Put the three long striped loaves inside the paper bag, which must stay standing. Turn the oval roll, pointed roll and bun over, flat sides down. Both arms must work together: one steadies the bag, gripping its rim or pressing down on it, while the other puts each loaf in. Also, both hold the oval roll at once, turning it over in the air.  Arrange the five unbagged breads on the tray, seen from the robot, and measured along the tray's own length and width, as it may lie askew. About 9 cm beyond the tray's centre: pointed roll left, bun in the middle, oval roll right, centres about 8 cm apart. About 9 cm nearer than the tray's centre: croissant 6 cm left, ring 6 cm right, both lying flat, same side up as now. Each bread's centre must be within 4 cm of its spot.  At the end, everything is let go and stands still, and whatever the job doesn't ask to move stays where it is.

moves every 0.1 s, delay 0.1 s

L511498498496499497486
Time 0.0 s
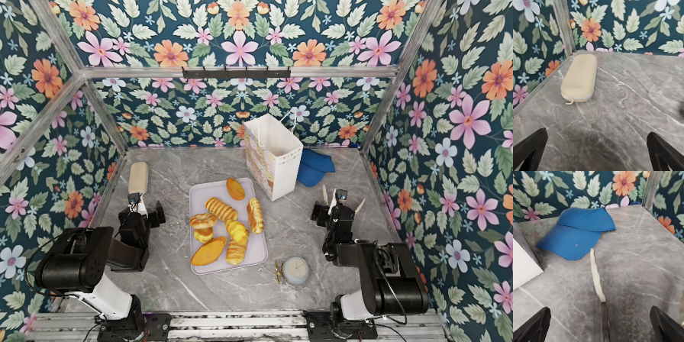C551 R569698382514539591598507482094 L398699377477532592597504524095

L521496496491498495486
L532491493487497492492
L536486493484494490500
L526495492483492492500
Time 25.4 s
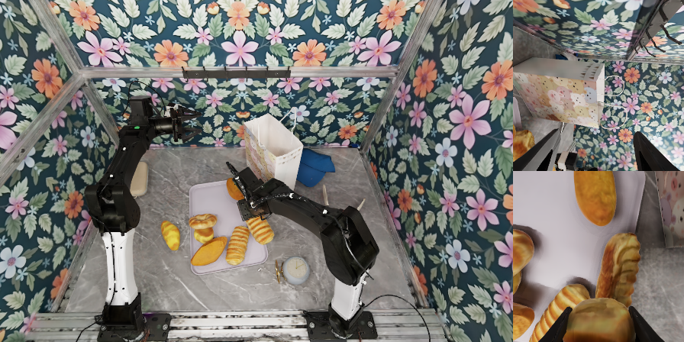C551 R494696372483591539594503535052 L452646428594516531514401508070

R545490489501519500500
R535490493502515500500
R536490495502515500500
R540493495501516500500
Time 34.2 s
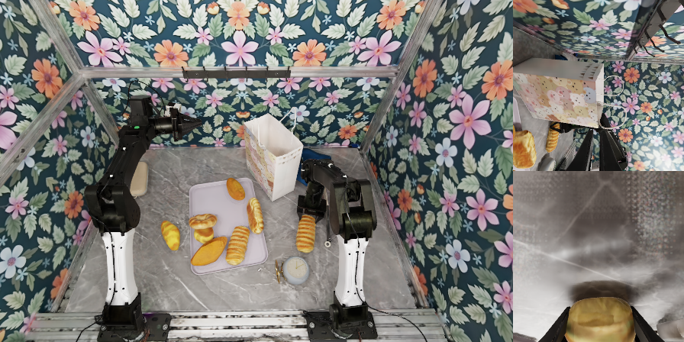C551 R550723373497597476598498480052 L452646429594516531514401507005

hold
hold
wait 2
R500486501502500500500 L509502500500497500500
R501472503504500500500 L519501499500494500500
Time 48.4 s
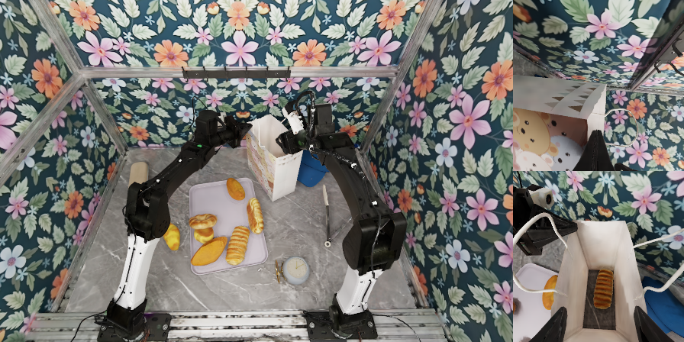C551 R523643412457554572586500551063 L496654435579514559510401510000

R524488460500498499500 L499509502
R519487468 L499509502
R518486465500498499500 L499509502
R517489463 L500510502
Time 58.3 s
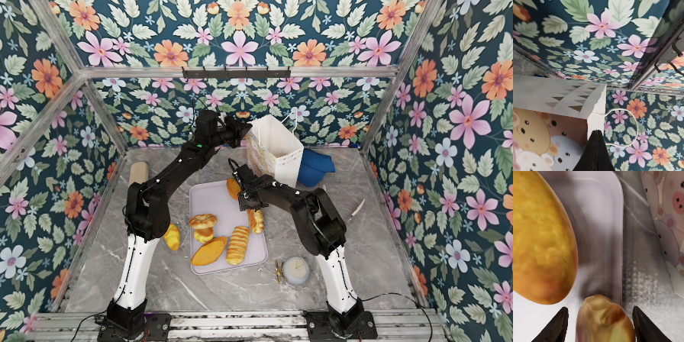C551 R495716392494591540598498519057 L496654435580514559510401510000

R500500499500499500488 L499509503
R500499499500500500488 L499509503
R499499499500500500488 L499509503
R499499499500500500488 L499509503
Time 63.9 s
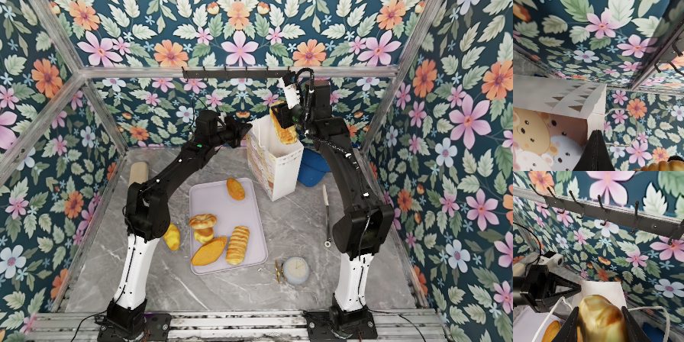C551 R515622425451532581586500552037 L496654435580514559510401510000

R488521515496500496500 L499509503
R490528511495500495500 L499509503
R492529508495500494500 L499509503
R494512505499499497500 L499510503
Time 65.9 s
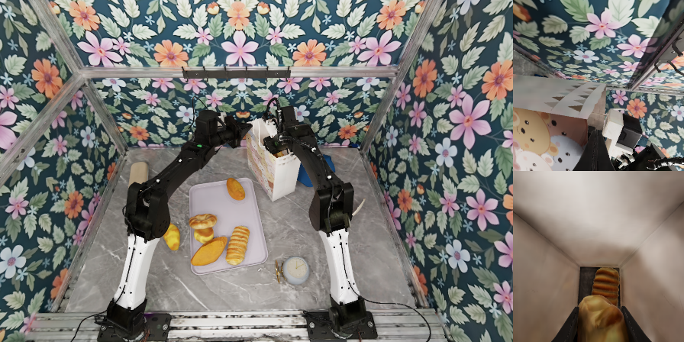C551 R511677433467574558586499550037 L496654435580514559510401510000

R494501504 L499510503
R494500504501499499500 L499509503
R493500503 L499509503
R493501504501498500500 L499509503
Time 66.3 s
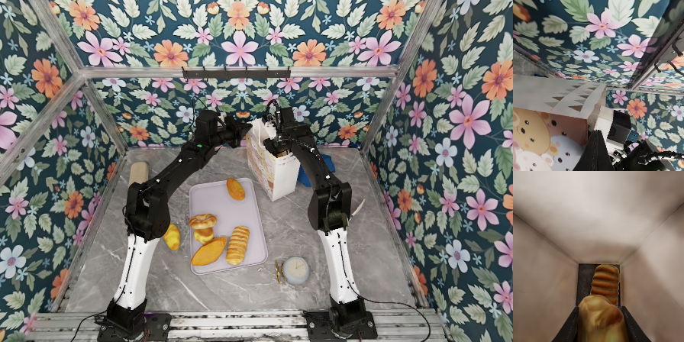C551 R511680434468576556586499550037 L496654435580514559510401510000

R493499502 L499510503
R494496503 L499509503
R494493503503499501500 L499509503
R494490504504499501500 L499509503
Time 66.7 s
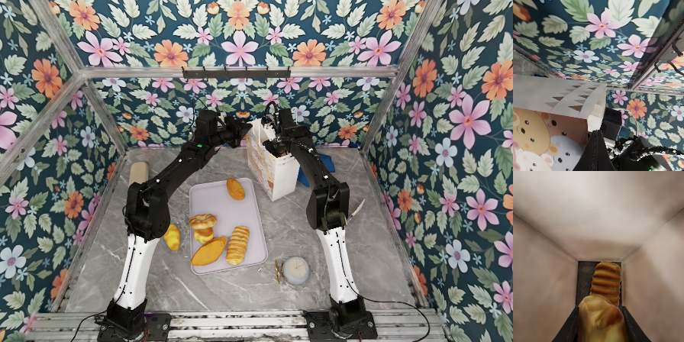C551 R511683433469578554586499551037 L496654435580514559510401510000

R494490504504499501500 L499509503
R493490504504498501500 L499509503
R494490504504498501500 L499510503
R495492503503499501500 L499509503
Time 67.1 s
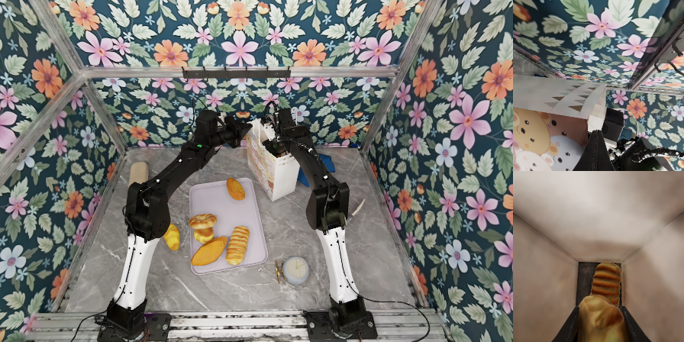C551 R510681434469577555586498551037 L496654435580514559510401510000

R497497502 L499510503
R499499502 L499509503
R499499502 L499509503
R499499502 L499510503
R500499502 L499510503
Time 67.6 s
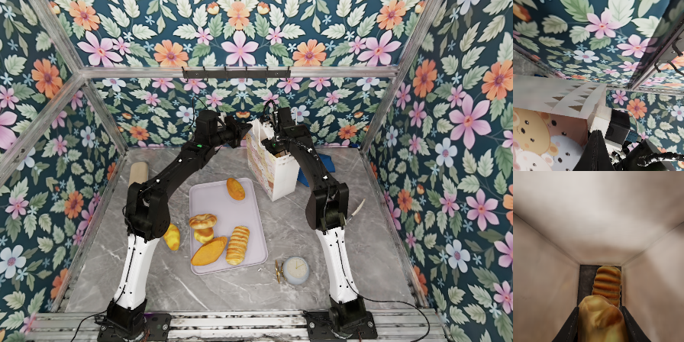C551 R509680434468576556586498552037 L496654435580514559511401510000

L499509503
L499509503
L499510503
L499509503
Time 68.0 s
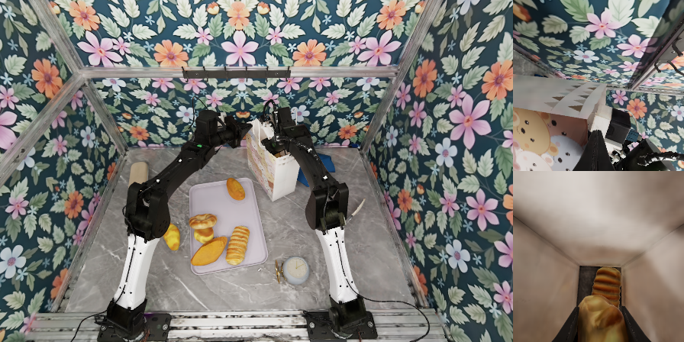C551 R509680434468576557586498552037 L496654435580514559511401510000

R500500500500500501522 L499510503
R500500500500500500522 L499510503
R500500500500500500514 L499510503
L499509503
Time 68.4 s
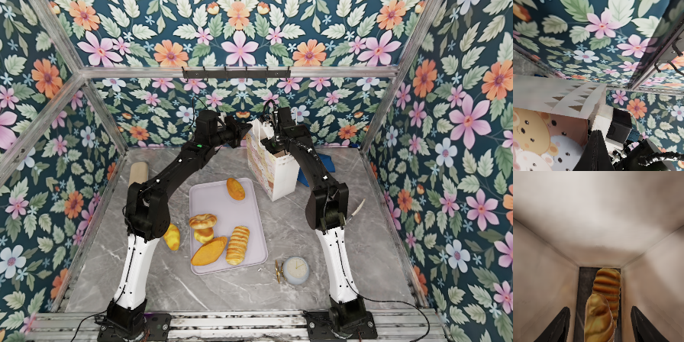C551 R509680435468575557586498552057 L496654435580514559511401510000

L499509503
L499510503
R501487498503500502500 L499509503
R501474498506500504500 L499510503
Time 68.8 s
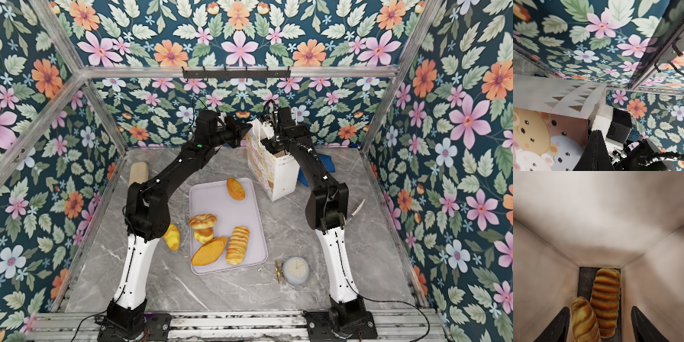C551 R509680435468575557586497552058 L496654435580514559511401510000

R501456496510500507500 L499509503
R501432495515500509500 L499510503
R501429496515500509500 L499509503
R502419497518500510500 L499510503
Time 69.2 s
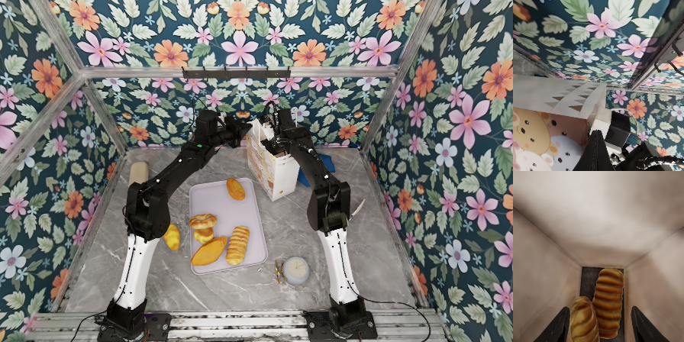C551 R508677434465573559585499553058 L496654435580514559511401510000

R505422496517501510500 L499510503
R508424492517501511500 L499509503
R510421489517501511500 L499509503
R515432478514501509500 L499509503
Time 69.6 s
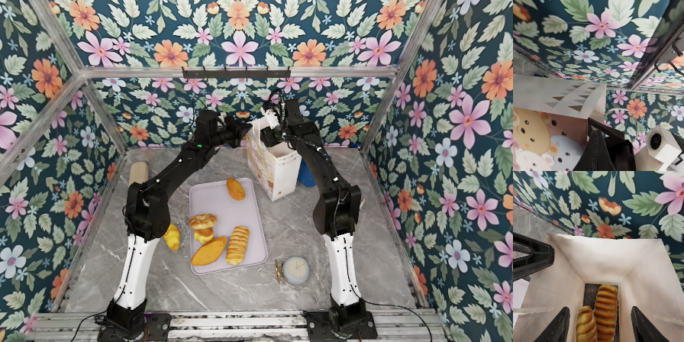C551 R508659433459561568585498553058 L496654435580514559511401510000

R520442469511501507500 L499509503
R524456462507501504500 L499509503
R525464461505501503500 L499510503
R526470461504500502500 L499510503
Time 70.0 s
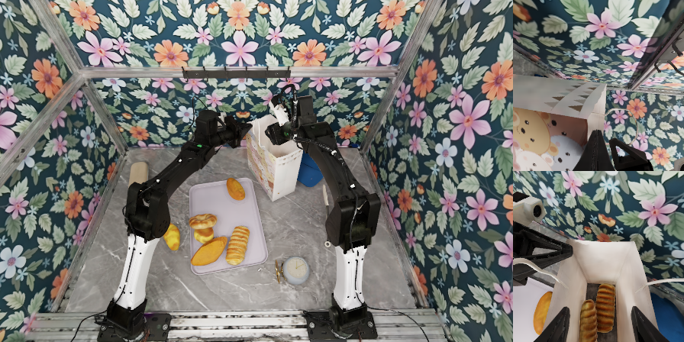C551 R514647425457555572585499552058 L496654435580514559511401510000

R526477459502500500500 L499509503
R519481469 L499509503
R519483467502499499500 L499509503
R520487462500499499500 L499510503
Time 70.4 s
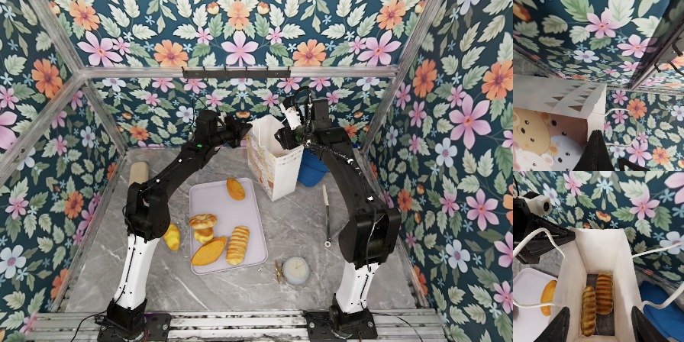C551 R521642415457554573586499551058 L496654435580514559511401510000

R525491455498499498500 L499509503
R521488464 L499509503
R520487463500499499500 L499509503
R520491460499499498500 L499510503
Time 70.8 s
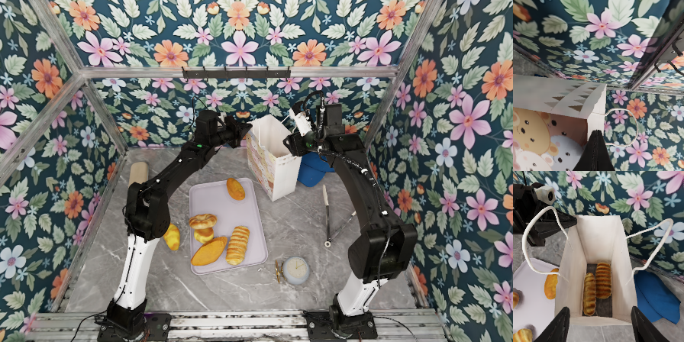C551 R528640406458555572586499551058 L496654435580514559511401510000

R524497453496499498500 L499509503
R519496462497499498500 L499509503
R517496461497499498500 L499509503
R516500458495499498500 L499509503
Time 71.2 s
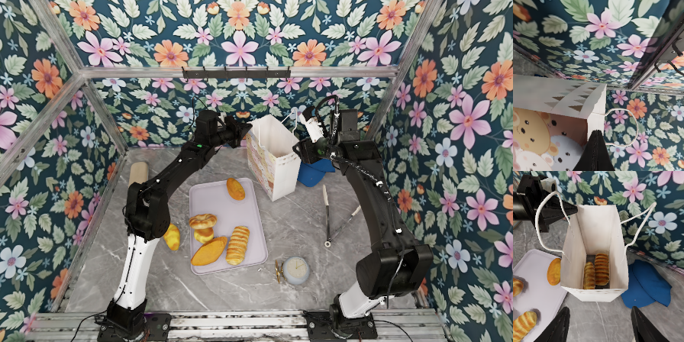C551 R534638396459557572586498550058 L496654435580514559511401510000

R520505451493500498500 L499509503
R516502460495500498500 L499509503
R504510460492502498500 L499510503
R494520460488504498500 L499510503
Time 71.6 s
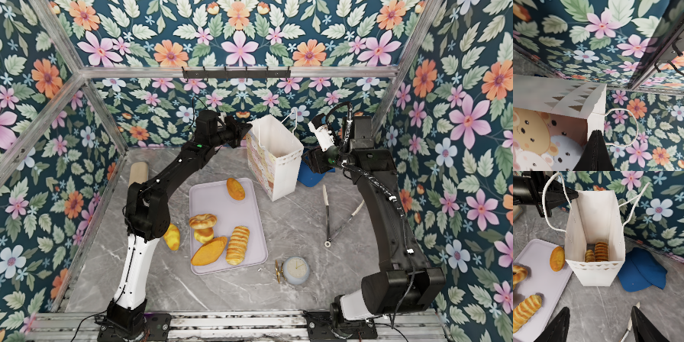C551 R540637386461560570587498549058 L496654435580514559511401510000

R492528460485506498500 L499510503
R486531466483510497500 L499509503
R484531473483513497500 L499509503
R483532478484514497500 L499509503
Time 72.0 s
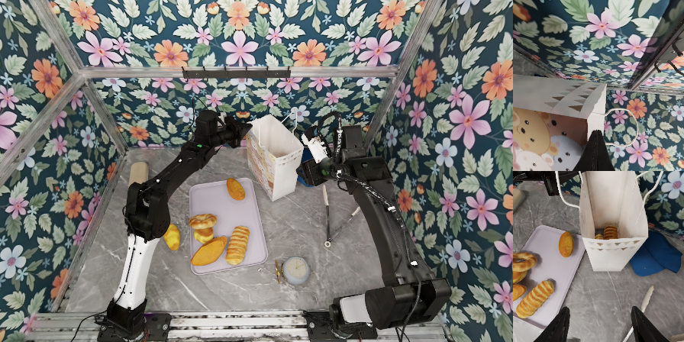C551 R534644377464569563588503548058 L496654435580514559511401510000

R484535480483516497500 L499510503
R484538483482517497500 L499510503
R484537485482517497500 L499510503
R484541486481517496500 L499510503
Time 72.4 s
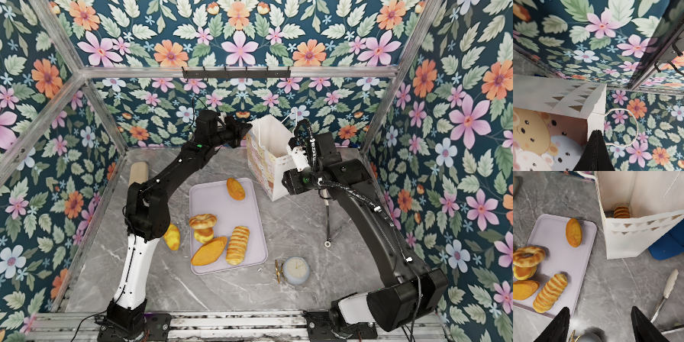C551 R524652372469578555591508540058 L496654435580514559511401510000

R484541485481518495500 L499510503
R485538484483517495500 L499510503
R484536484483517495500 L499510503
R484535486484517495500 L499510503
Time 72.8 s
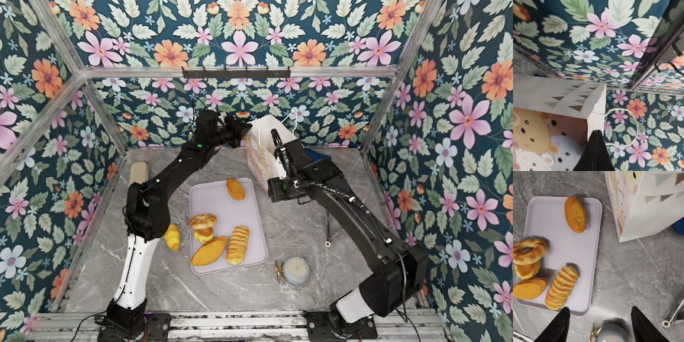C551 R515665369476587543595512528058 L496654435580514559511401510000

R485532487485516495500 L499510503
R482530489485516495500 L499509503
R481528490485516495500 L499509503
R482526491486515495500 L499510503
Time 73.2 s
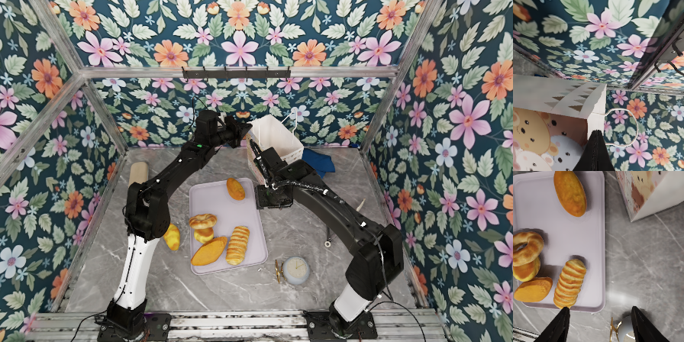C551 R507676366483594530598513515058 L496654435580514559511401510000

R482529491485515495500 L499510503
R482530491484515495500 L499510503
R482528491484514495500 L499509503
R482528490484512495500 L499509503
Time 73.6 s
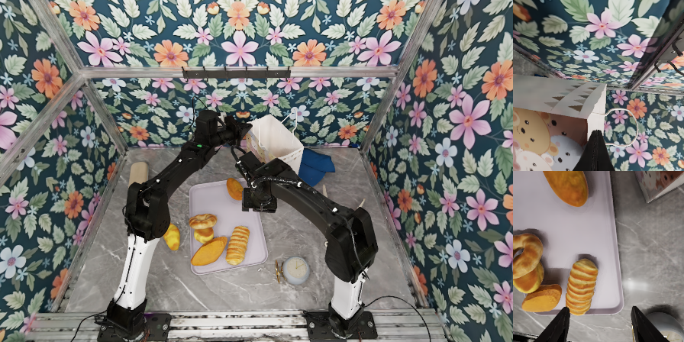C551 R498686366488597519599512502058 L496654435580514559511401510000

R484525489485511495500 L499509503
R487521489486510496500 L499509503
R491517489487509496500 L499509503
R496513488489507496500 L499509503
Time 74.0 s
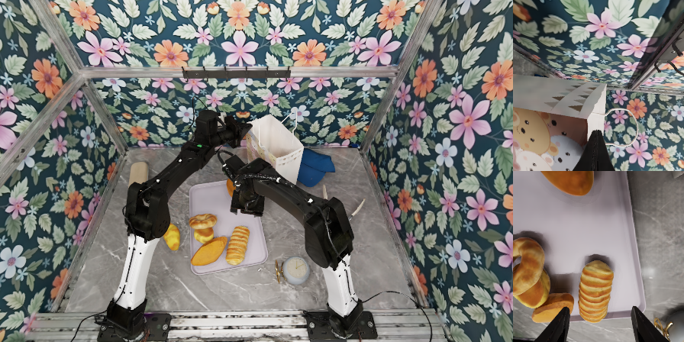C551 R491694366490599509599510491058 L496654435580514559511401510000

R498511488490506495500 L499510503
R500510487491505495500 L499510503
R501509488491504495500 L499509503
R502510488492503495500 L499509503
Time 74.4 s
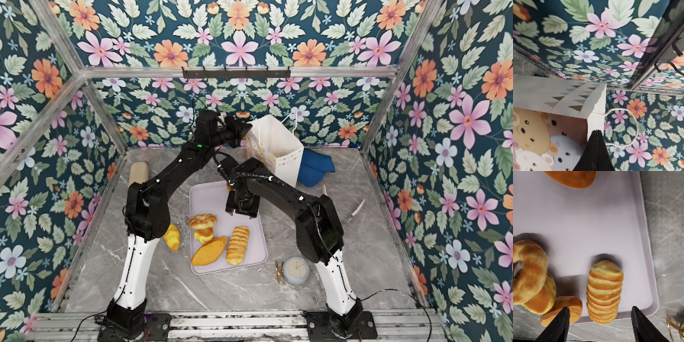C551 R487697366491599504598510485058 L496654435580514559511401510000

R502509489492503495500 L499509503
R502509489492503495500 L499509503
R502508489492503495500 L499509503
R505506488493502495500 L499510503
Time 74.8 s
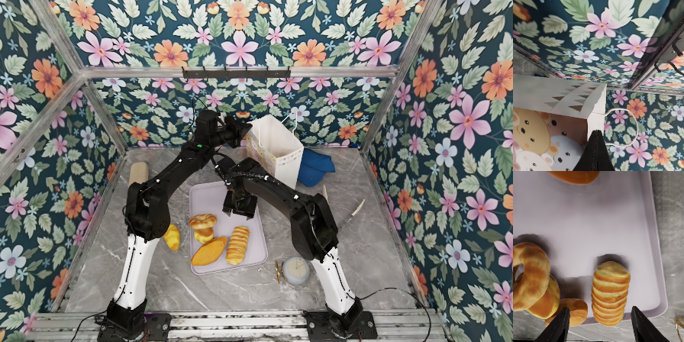C551 R485700367490600501598510482058 L496654435580514559511401510000

R507505487494501495500 L499509503
R509503487495500495500 L499510503
R509503488495500495500 L499509503
R509503488496500495500 L499509503
R509503489496500495500 L499510503
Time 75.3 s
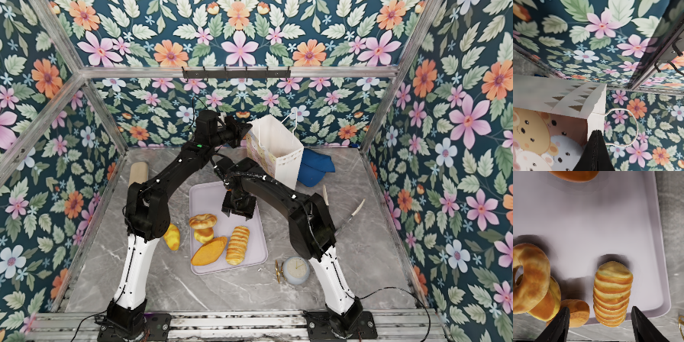C551 R485700366491600499598509481058 L496654435580514559511401510000

R508503490496500495500 L499510503
R507503492497500496500 L499510503
R505502495498501497500 L499509503
R503502498 L499509503
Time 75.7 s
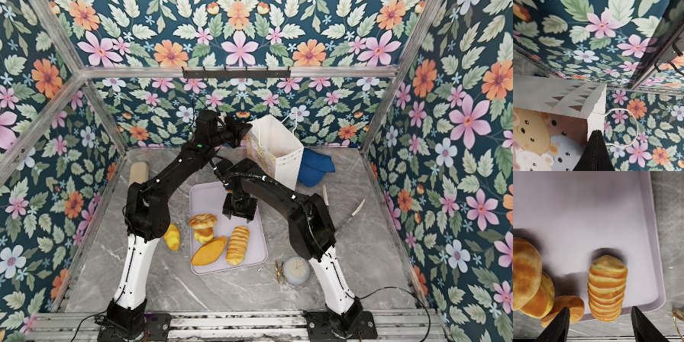C551 R486701364494600496598505481058 L496654435580514559511401510000

R502502499 L499509503
R501502500 L499509503
R501502501 L499510503
L499510503
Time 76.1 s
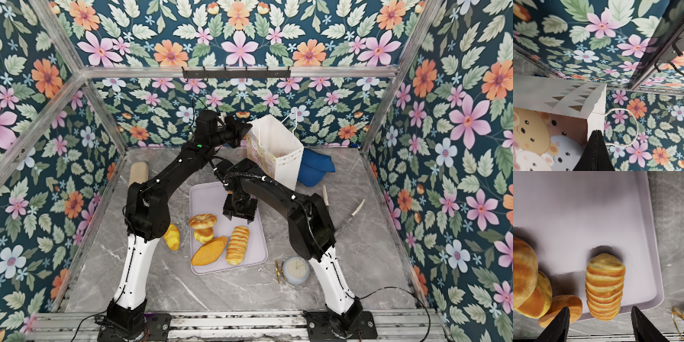C551 R486701363495600495598504481058 L496654435580514559511401510000

L499509503
R503514502498501498516 L499510503
R505526503497501496516 L499509503
R504525503497501497509 L499509503
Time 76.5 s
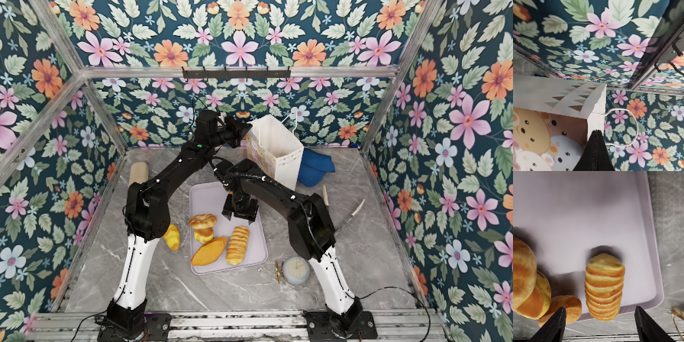C551 R487702363496600494598503480069 L496654435580514559511401510000

R503527504498502497500 L499509503
R501522505 L499509503
R500520506500502500500 L499509503
R500520506 L499510503
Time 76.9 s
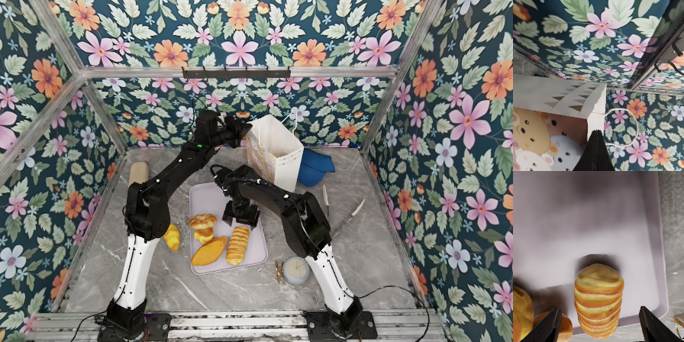C551 R488711362500599490598498480073 L496654435580514559511401510000

R500514506 L499509503
R500512505 L499509503
R499509505 L499509503
R499510505 L499509503
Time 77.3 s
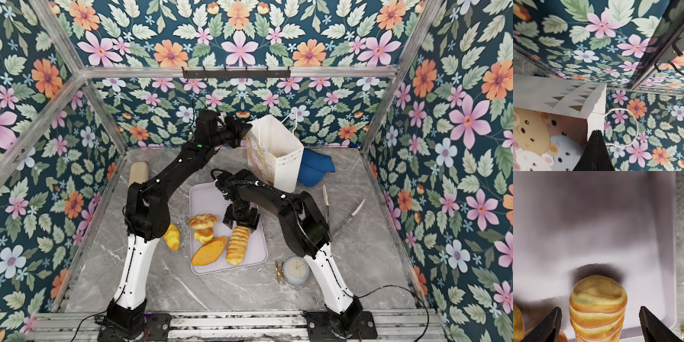C551 R488716362500599489598498480073 L496654435580514559511401510000

R500510504 L499510503
R500511504 L499510503
R500511503 L499510503
R499509504 L499510503
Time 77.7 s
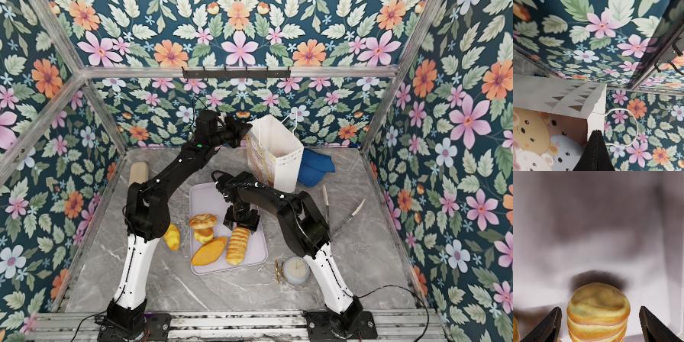C551 R488718362500599490598498479073 L496654435580514559511401510000

R499506504 L499509503
R499503504 L499510503
R500501504 L499509503
R501501503 L499509503
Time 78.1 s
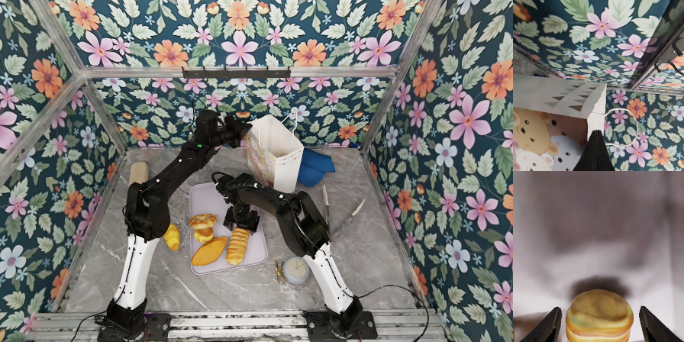C551 R488720362500600490598498479073 L496654435580514559511401510000

R501501502 L499510503
R501501502 L499509503
R501500502 L499509503
L499509503
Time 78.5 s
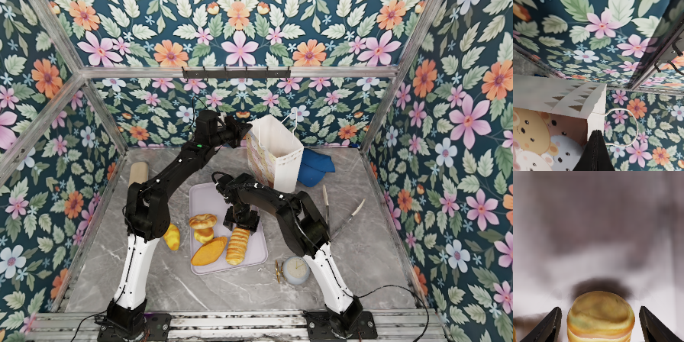C551 R488720362499600490598499479073 L496654435580514559511401510000

L499509503
L499509503
L499510503
L499509503
L499509503
R499500500500500500494 L499509503
R499500500500500500494 L499510503
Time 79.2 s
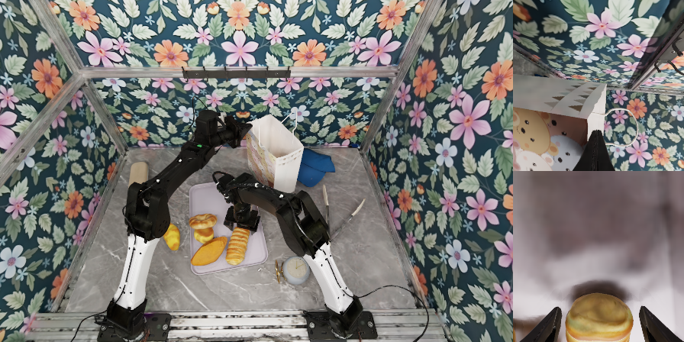C551 R488720362499600490598499479072 L496654435580514559511401510000

R499499500500500500488 L499510503
R499499500500500500488 L499510503
R499498500500500500488 L499509503
R499498500500500500488 L499509503
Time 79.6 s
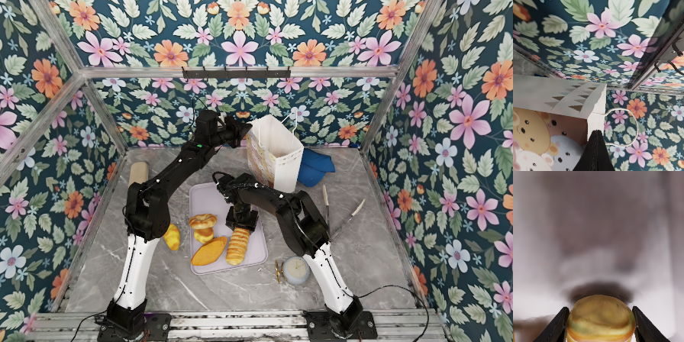C551 R488721362500600490598498479057 L496654435580514559511401510000

R499498500500500500488 L499510503
R500499500500499500488 L499509503
R500499499500499500488 L499509503
R500500499500499500494 L499510503
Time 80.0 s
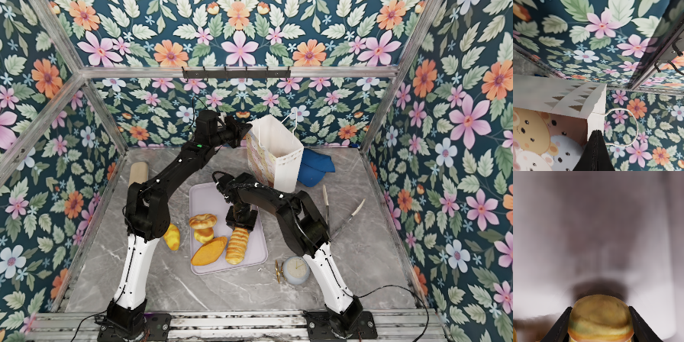C551 R488720363499600490598499478050 L496654435580514559511401510000

R500500499500500500494 L499510503
R500485500501500501494 L499510503
R501471501503500503504 L499510503
R500452502505500505500 L499510503
